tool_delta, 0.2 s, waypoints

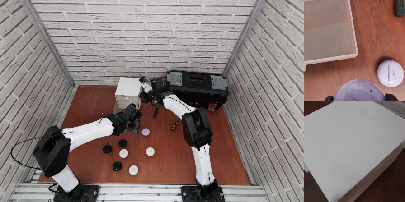R -48 724 643, -59 57 57, 71 3 70, 43. L -98 778 447, 15 85 51, 98 -5 -20, 50. Camera 884, 1 78 63, 100 -1 0

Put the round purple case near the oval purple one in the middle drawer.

R490505469495503500499 L542490490496505495489
